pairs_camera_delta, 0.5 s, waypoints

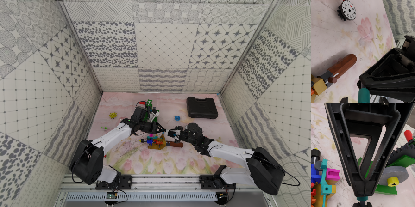R 74 172 792, -83 -15 54, 25 -96 11, 4. L 35 165 781, 85 29 43, 49 -20 -84, 34. Camera 888, 2 -64 -77

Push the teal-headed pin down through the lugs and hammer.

R: position x=+0 y=+0 z=+0 grip=-4 | L: position x=+4 y=-3 z=+4 rotation rx=+0.6 ry=-0.9 rz=-0.9 grip=+1
